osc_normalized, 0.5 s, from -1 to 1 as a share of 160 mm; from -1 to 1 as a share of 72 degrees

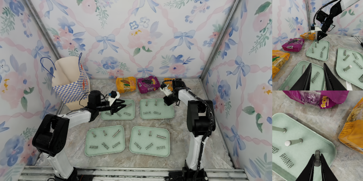R 482 -263 52, 39 26 -88, 53 -85 -2, 17. L 398 34 159, 28 -93 -25, -95 -30 2, 30. Camera -103 -56 878, 64 1 -76, -3 -100 -3

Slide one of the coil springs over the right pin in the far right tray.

[0.001, -0.002, -0.011, -0.003, 0.000, 0.000, 0.22, 0.002, 0.001, 0.000, 0.000, 0.000, 0.000, 0.33]
